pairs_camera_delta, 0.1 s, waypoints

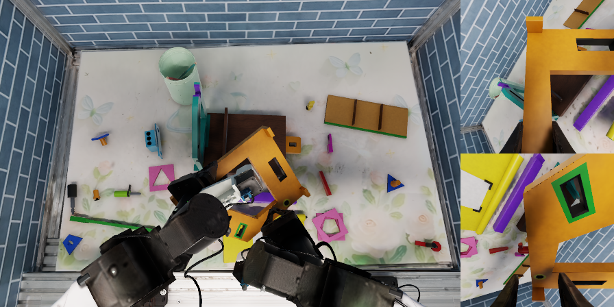R 99 133 578, -11 -32 94, -54 -77 -33, 41. L -25 36 545, 31 -55 77, 54 78 34, 28. Camera 868, -2 -26 -97

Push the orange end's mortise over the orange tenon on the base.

R: position x=-3 y=-3 z=+3 rotation rx=-0.2 ry=-1.0 rz=+0.6 grip=+1 | L: position x=+0 y=-1 z=+0 rotation rx=+0.2 ry=+0.3 rz=-0.2 grip=-28
